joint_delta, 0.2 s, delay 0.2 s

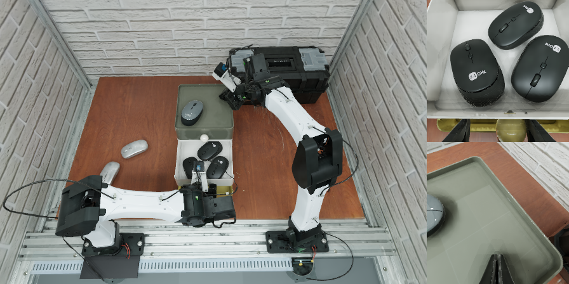R joints 20 108 98 -38 -26 -29, 455 -71 222, 43 62 -65, 84 -55 3, 0. L joints -82 96 64 -51 -45 -79, 161 12 112, 72 1 -70, 0 -100 -2, 58. Camera -141 -39 908, 51 1 -86, -1 -100 -2

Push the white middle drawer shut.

R506508496487489499500 L591527374947335788499
